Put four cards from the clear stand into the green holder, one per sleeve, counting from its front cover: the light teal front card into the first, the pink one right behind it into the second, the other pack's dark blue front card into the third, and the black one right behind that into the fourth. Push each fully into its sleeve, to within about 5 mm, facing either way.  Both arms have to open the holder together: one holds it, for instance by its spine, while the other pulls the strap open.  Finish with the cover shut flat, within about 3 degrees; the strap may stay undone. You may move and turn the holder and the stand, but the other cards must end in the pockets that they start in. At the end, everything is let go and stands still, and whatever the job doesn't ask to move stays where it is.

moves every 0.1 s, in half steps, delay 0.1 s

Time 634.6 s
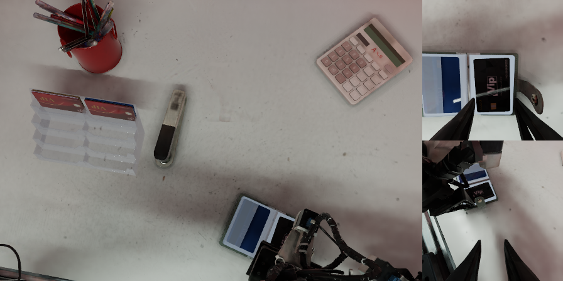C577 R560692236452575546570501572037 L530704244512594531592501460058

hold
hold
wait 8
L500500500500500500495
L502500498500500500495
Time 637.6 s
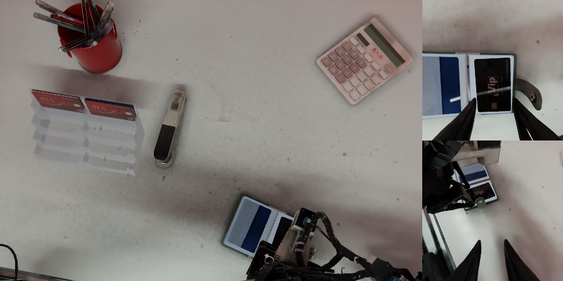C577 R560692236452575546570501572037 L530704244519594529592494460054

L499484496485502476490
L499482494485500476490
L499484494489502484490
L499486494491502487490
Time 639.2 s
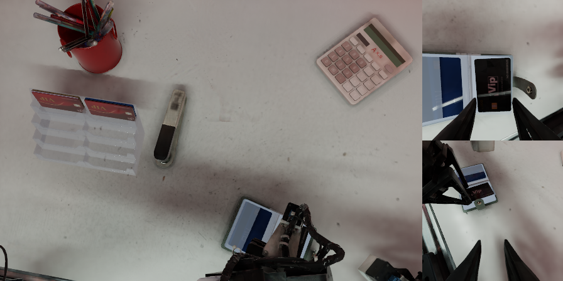C577 R560692236452575546570501572037 L529701243532592521589478461054

hold
L502502502503500506490
L502504502507500513490
L504506501508500519490
L504514501510500522490
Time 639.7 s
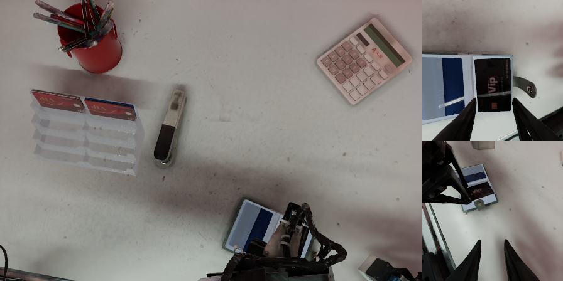C577 R560692236452575546570501572037 L530700243532592522589478461054

L496532503514498530490
L485544499513500536490
L483544497515500536490
L482538499515500536490
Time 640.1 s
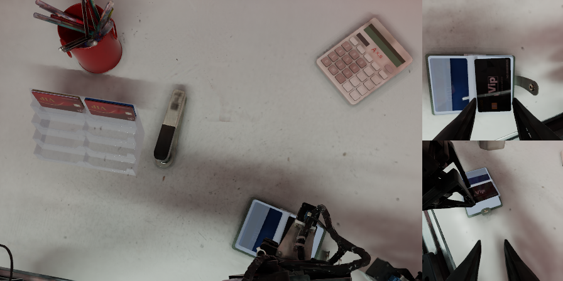C577 R560692236452575546570501572037 L533699244525594525591486461054

L480534500512500528514
L478532502508500523500
L478530502508500519496
L482530501507500517489
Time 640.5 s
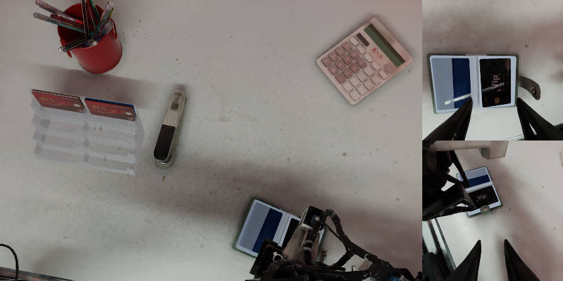C577 R560692236452575546570501572037 L532700243518594528592494460064

L486528501507500515494
L488530500507500513500
L489528498504500511500
L492518500503500507500
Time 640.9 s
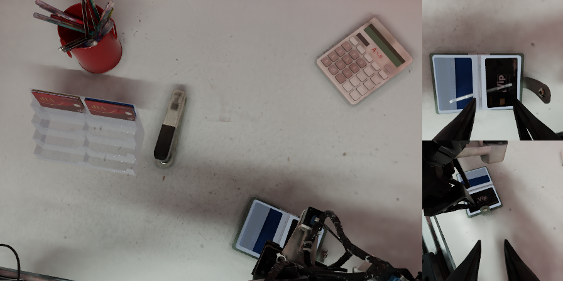C577 R560692236452575546570501572037 L531703244514594530592499460055

L496506501501500504510
L498502500500500502510
L498504500500500502506
L496504501
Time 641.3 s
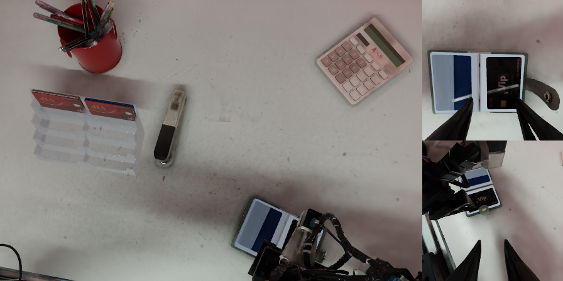C577 R560692236452575546570501572037 L531704244512594531592501460064

L496502501
L496502501
L498502500
L496502501
L496502501
hold
L498502500
L498502500
hold
hold
hold
hold
hold
hold
hold
hold
L498502500
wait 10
L491482496498500498500
L486462490
L471444495496498491493
L459426500492498481493
R483502507500486498500 L447412510487498466484
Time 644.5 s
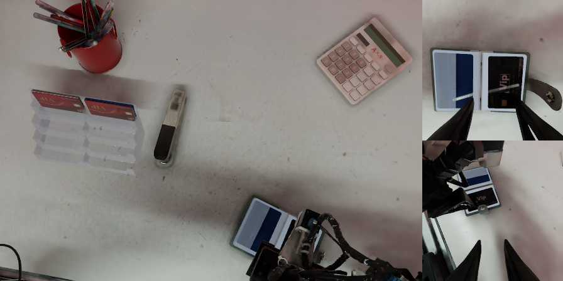C577 R560692236452575546570501572037 L525703243509595531592504460058

R466506515498472498500 L459402520484498448488
R455510521497462496500 L477406529477498435485
R459510528497462494500 L494414530474502428491
R466506535500464492500 L506432521470510428489
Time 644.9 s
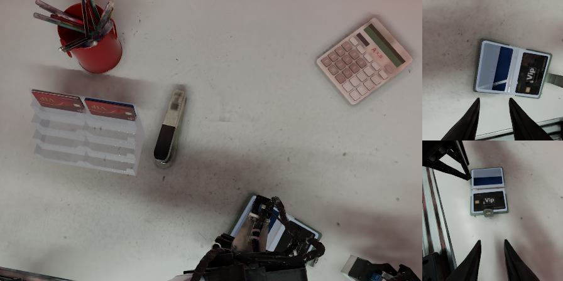C577 R552694236443575532554505584037 L510695248520595524593489466038

R468502543504466491500 L511444516468516431493
R483496540509480492500 L518454511466522431493
R498494533509492494500 L522458508466526431500
R507490525509500494500 L522458506466528431494
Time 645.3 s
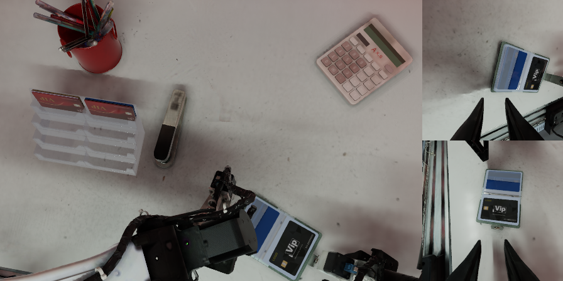C577 R547696238439577521539506592037 L501697253536593507590468471029

R508490521507502495500 L522454508468530431500
R507490517506502497500 L535442501480528439500
R507490517506502497500 L535440501484528438500
R505492515 L535438501486528440500
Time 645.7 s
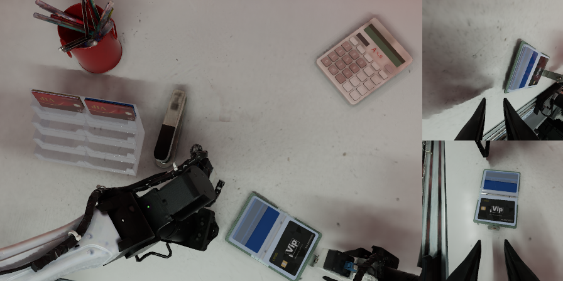C577 R548695240440577522540504592037 L496699255549587490583450475025

R502496510 L525446503487526441500
L527446505492520451500
L529450501495520454493
L529454501496520458493
